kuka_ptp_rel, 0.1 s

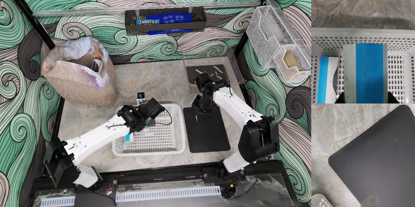R joints 15 93 72 -63 0 50, 296 -225 119, 10 2 -100, -57 -82 -7, 2. L joints -54 90 75 -54 -21 -51, 255 53 173, 49 -6 -87, -1 -100 6, 43. Camera -88 15 919, 49 -2 -87, -7 -100 -2

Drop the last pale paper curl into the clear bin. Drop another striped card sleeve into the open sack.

R: GRIP(0.0)
L: PTP_REL {A1 0.00, A2 0.09, A3 -0.02, A4 -0.02, A5 0.01, A6 0.05}
L: GRIP(41.0)
